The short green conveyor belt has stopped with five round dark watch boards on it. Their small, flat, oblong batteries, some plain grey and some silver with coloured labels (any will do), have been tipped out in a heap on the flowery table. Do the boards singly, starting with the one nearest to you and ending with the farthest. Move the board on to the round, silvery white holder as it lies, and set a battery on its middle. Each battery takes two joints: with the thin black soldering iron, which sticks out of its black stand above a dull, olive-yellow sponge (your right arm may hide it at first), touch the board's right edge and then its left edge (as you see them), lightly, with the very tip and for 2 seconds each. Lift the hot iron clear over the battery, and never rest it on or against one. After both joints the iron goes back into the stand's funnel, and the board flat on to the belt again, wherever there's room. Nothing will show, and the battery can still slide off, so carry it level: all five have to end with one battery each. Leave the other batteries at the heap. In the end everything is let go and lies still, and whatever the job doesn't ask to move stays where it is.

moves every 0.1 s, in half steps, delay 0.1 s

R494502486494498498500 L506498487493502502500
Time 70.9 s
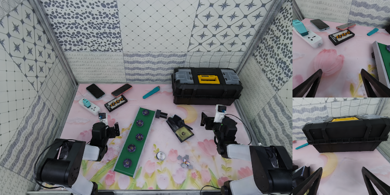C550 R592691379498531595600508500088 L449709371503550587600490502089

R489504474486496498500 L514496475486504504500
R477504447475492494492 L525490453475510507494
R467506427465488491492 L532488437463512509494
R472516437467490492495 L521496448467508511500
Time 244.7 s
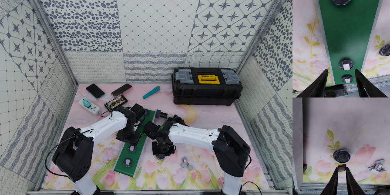C550 R522712329499600497600501506016 L480702341498600499594501465061

R503516511
R503512511
R500512508
R500514506
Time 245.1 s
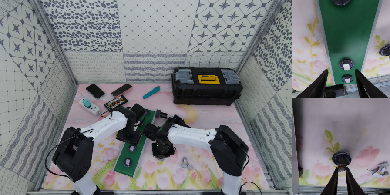C550 R522714329500600497600501507016 L480702341498600499594501465061

R499514504
R501508504
R500504506
R501500509
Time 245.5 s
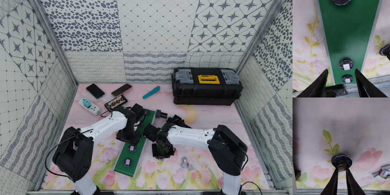C550 R522716329500600497600501507016 L480702341498600499594501465061

R502500507
R502500507
R502500507
R503500505
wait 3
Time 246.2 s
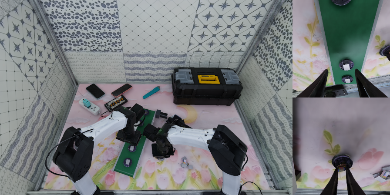C550 R522716329499600497600501507016 L480703341498600499594501465061

hold
R501498503500500500516
R499498502500500500516
R500498500500500500510
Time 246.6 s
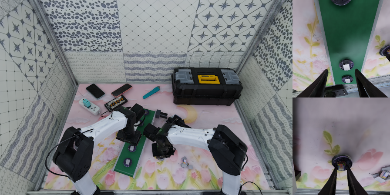C550 R522716330499600497600501507026 L480703341498600499594501465061

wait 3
R500484500
R500468500
R499452502
R497438503
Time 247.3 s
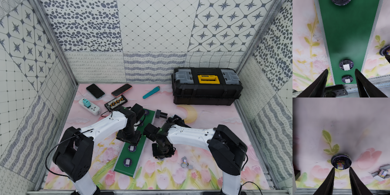C550 R522716329500600496600500507031 L480703341498600499594501465061

R514428521504498501500
R530422537506494502500
R555412566508488502500
R570404583510484503500
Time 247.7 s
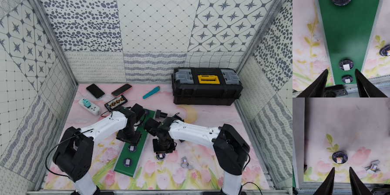C550 R524708334500600497600500508031 L480703341498600499594501465061

R578402592512478502500
R581400590512474502500
R582402587513470500500
R582402585511468499500
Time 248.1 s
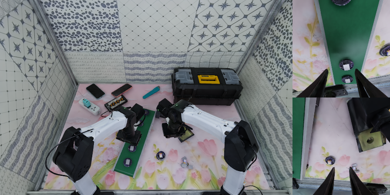C550 R535696350497600501599503512031 L480703341498600499594501465061

R578420565511470497500
R569444541508472496500
R558468516504476495500
R545470510503480497500
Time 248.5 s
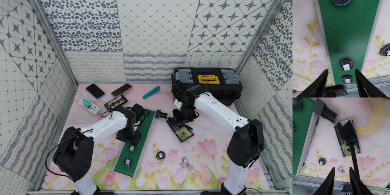C550 R548686362496600505598503522031 L480703341498600499594501465061

R532466512506482500500
R522466511508488500500
R518472504510490503500
R514478496510492503500
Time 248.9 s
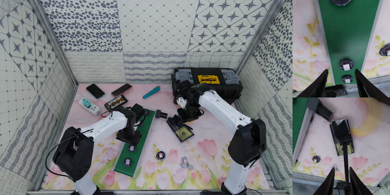C550 R553685364497600504596502529031 L480703341498600499594501465061

R515480492510494503500
R516484490510496503500
R514488494510496503500
R514490496510496503500
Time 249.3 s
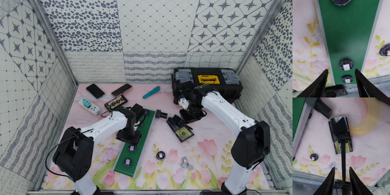C550 R556684362497600504595501532031 L480703341498600499594501465061

R511486499510498503500
R506484502509498505500
R501482503509498505500
R499482502507498504500
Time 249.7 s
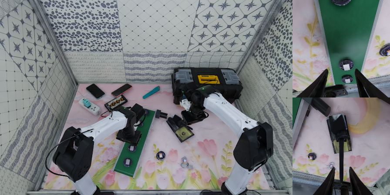C550 R557685361497600504595501533031 L480703341498600499594501465061

R499482502508500502500
R499482502508500502500
R499484502508500502500
R499490502
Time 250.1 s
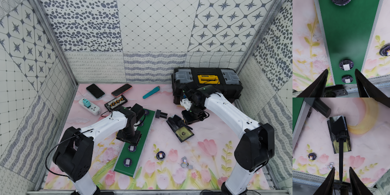C550 R557684361496600506594501533031 L480703341498600499594501465061

hold
R498504499
R498504499
hold
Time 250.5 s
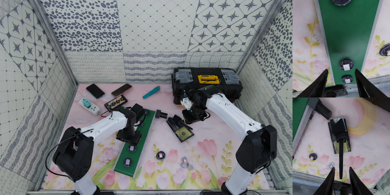C550 R557683361496600508594502533031 L480703341498600499594501465061

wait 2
R496522505
R493542510498502499500
R494558511
R494560511
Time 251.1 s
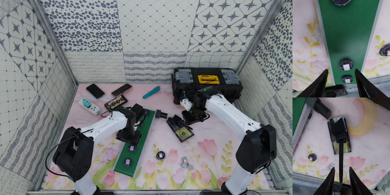C550 R557685362496600508594501533031 L480703341498600499594501465061

R494558511
R494550511
R494536511
R495532509
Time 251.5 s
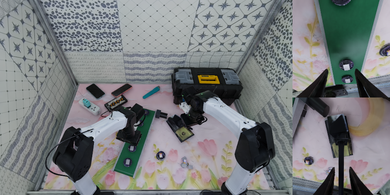C550 R557692362496600508594501533031 L480703341498600499594501465061

R496532507
R499534504
R499536502
R499536502
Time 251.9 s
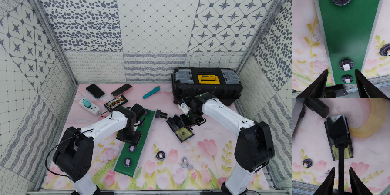C550 R557695363495599509594501533031 L480703341498600499594501465061

R499534502
R499528502
R499522502
R497518501
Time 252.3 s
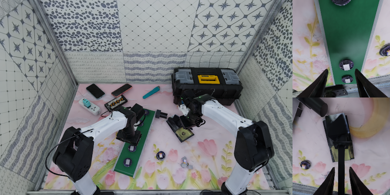C550 R557697363495599509594501533031 L480703341498600499594501465061

R498518499
R501514498
R501508498
hold
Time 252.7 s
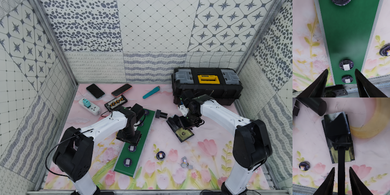C550 R557699363496600508594501533031 L480703341498600499594501465061

hold
hold
R500500500500500500493
R498500499500500500493
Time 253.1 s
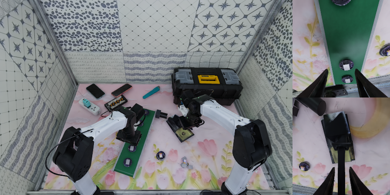C550 R557699363496600508595501532030 L480703341498600499594501465061

R498500499500500500472
R498500499500500500475
R499500497500500500486
R499500497500500500487
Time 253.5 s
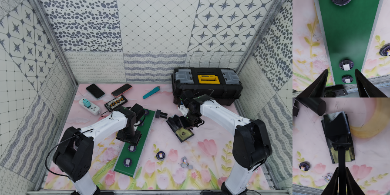C550 R557699363496600508595502532014 L480703341498600499594501465061

R499500497500500500487
R501496496
R502490494
R504484489
R505478483
R507470477
R510462469
R513454466
R511452464
R513446460
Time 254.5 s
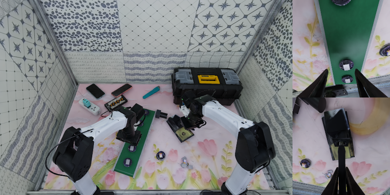C550 R558697360496600507595502531014 L480703341498600499594501465061

R515442452
R518430443
R520424435
R511428426
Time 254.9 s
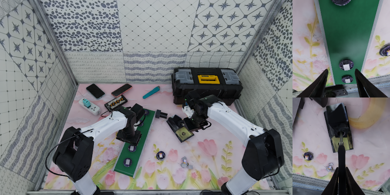C550 R560689354495600508595502531014 L480703341498600499594501465061

R502436419
R480458416497498501490
R466474416
R454486419496502501490
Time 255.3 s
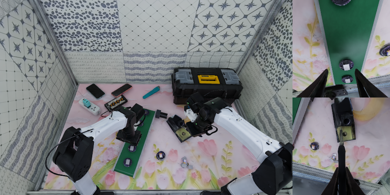C550 R558681343494600507594503533014 L480703341498600499594501465061

R469488444
R471492451499506502490
R466498447501506503490
R453502435501504504490
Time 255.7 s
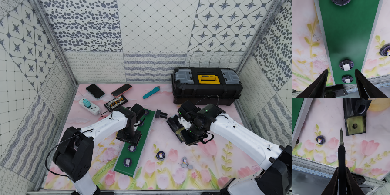C550 R551682333495600503594503534014 L480703341498600499594501465061

R463496451503504505490
R465500459504506508490
R461504458504506508490
R455508450503504509490
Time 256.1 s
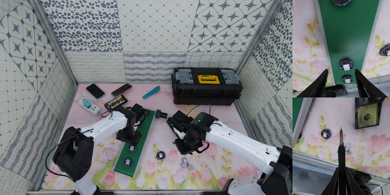C550 R544685324496600501594504535014 L480703341498600499594501465061

R458504460503504509490
R465502470503506509490
R470500476503506509490
R474500477504504508490
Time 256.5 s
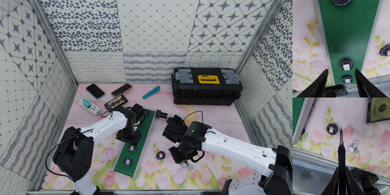C550 R539688316495600501594505535014 L480703341498600499594501465061

R477500480502504507490
R480498485502502507490
R484498491502502507490
R489502494501502503490
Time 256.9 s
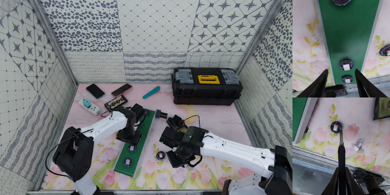C550 R536689313493600501594506534014 L480703341498600499594501465061

R492506498498500499490
R494506498
R496508499499500497490
R496506499
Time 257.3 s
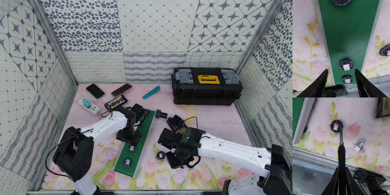C550 R535691312495600500594505533014 L480703341498600499594501465061

hold
hold
R497496501
R498496499
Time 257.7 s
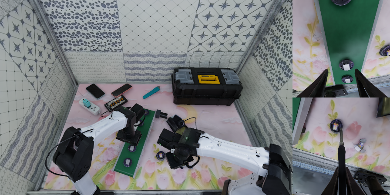C550 R535692312495600500594505533014 L480703341498600499594501465061

R498496499
R498496499
R499496502
R499496502
R499496502
R499496502
R499496502
R499496502
R499496502
R499496502
R499496502
R499496502
R499496502
R499496502
R499496502
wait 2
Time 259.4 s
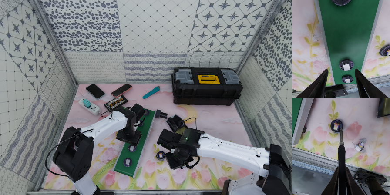C550 R535692312495600500594505533014 L480703341498600499594501465061

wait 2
R499504502499500497490
R499508502497500495490
R500514500496500492490
R500520500495500490490
R504526499495500488490
R505526497493500487490
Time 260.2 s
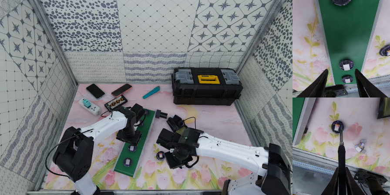C550 R534692313495600500594505533014 L480703341498600499594501465061

R505524497495500490490
R505524497495500490490
R505520497495500490490
R505518497496500492490
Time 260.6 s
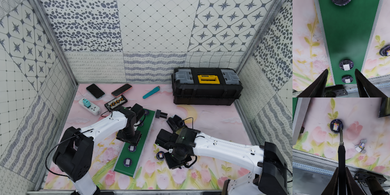C550 R534694313497600498594503533014 L480703341498600499594501465061

R505516497496500492490
R505514497495500494490
R505514497495500494490
R505514497495500494490
R505512497497498495490
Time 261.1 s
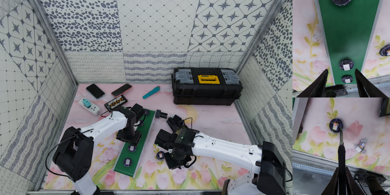C550 R534694313499600498594502533014 L480703341498600499594501465061

R503508497
R503506497
R505504497
R504504499
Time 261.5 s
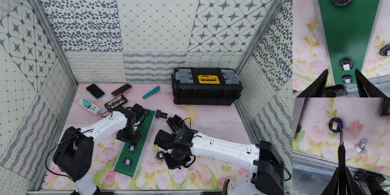C550 R534695312500600497594501534014 L480703341498600499594501465061

R504504499
R503504497
R503504497
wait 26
R503470499
R501438498
R501424498
R497422501
R503444499
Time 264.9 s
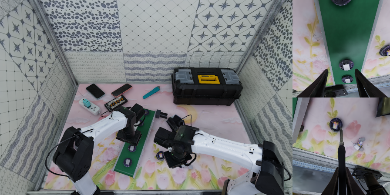C550 R534690313500600497594501534014 L480703341498600499594501465061

R508460496
R492474498503500503490
R479484502505498510490
R458494506510494520490
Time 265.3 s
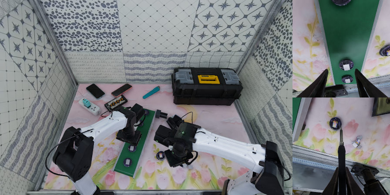C550 R535686312502600496594500534014 L480703341498600499594501465061

R447500508515494526490
R448502507515494526490
R456502507509496518490
R463498509507498513490
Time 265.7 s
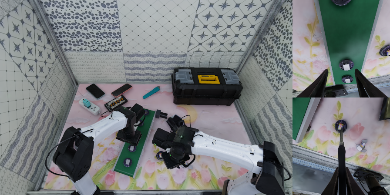C550 R530690312497600499593504537014 L480703341498600499594501465061

R472500510504498508490
R477504505501498503490
R480506504
R482506503500498500490
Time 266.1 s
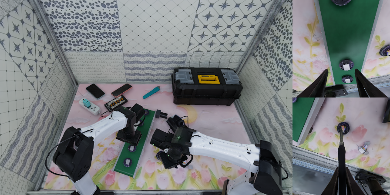C550 R529692312496600499593504537014 L480703341498600499594501465061

R484502503
R485502502500498500490
R485500502
R485496502
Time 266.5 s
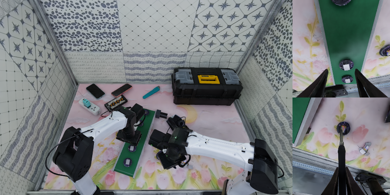C550 R528694313498600498593502537014 L480703341498600499594501465061

R485494502
R487492502
R487492502
R487492500
R487492500
R487492502
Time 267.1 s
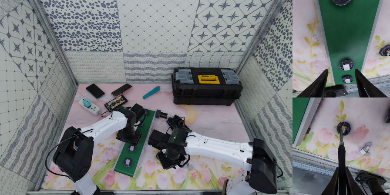C550 R528694313498600498593502538014 L480703341498600499594501465061

R489492503
R491492503
R492492504
R495496503
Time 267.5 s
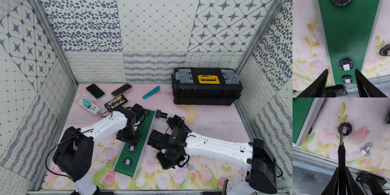C550 R527694313497600498592503538014 L480703341498600499594501465061

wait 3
R503500499
R503502497499500497490
R503502497
R503504497
R503504497
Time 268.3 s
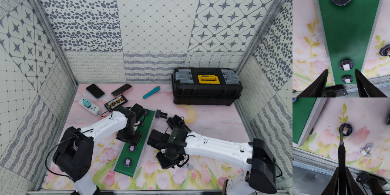C550 R526693313497600499592503538014 L480703341498600499594501465061

R503502497
R503502497
R503502497
R503502497
R503502497
R503502497
R504502499
R504502499
R504502499
R504502499
R504502499
R503502499
R503502499
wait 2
R503504499
R503506499499500497490
R503512499497500495490
R502514501497500495490
R502514501497500495490
R502510501497500495490
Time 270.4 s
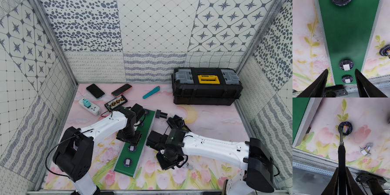C550 R527695312500600497592501539014 L480703341498600499594501465061

R502506501
R502506501
R502506501
R502506501
R502506501
R502506501
R502506501
R502506501
